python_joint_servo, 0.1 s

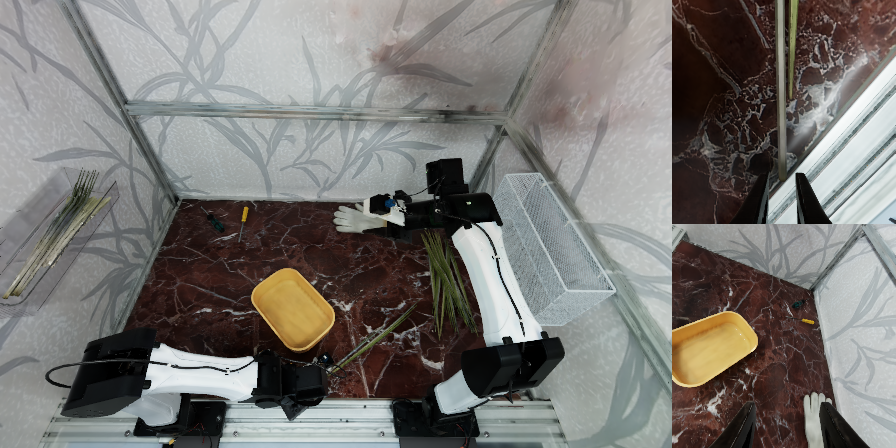R joints 8 90 103 -65 -50 -75, 337 -129 372, 29 81 -50, 90 -5 44, 44. L joints -83 88 45 -34 -8 -29, 56 28 34, 14 -18 -97, -80 -60 0, 21. Camera -109 -39 895, 64 -2 -77, 0 -100 3
right.servo_j([0.138, 1.566, 1.806, -1.131, -0.867, -1.303])
right.gripper.move(0.044)
left.servo_j([-1.441, 1.544, 0.783, -0.600, -0.133, -0.503])
left.gripper.move(0.021)

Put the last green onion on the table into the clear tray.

right.gripper.move(0.045)
left.servo_j([-1.428, 1.576, 0.772, -0.538, -0.133, -0.491])
